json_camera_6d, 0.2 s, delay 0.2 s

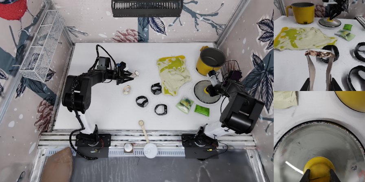R 464 -12 989, -11 -1 99, 95 -30 10, 28. L -34 -88 947, 96 7 26, 6 88 -48, 28. Camera 931, -1 -46 -89
{"right": {"position": [0.464, -0.012, 0.989], "rotation": [-0.298, -0.953, -0.048, 0.948, -0.301, 0.103], "gripper": 0.028}, "left": {"position": [-0.034, -0.088, 0.947], "rotation": [0.265, -0.474, -0.840, 0.063, 0.878, -0.475], "gripper": 0.028}}

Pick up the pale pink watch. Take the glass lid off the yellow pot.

{"right": {"position": [0.456, -0.002, 0.995], "rotation": [-0.293, -0.955, -0.049, 0.943, -0.297, 0.150], "gripper": 0.055}, "left": {"position": [-0.034, -0.088, 0.947], "rotation": [0.265, -0.474, -0.840, 0.063, 0.878, -0.475], "gripper": 0.021}}
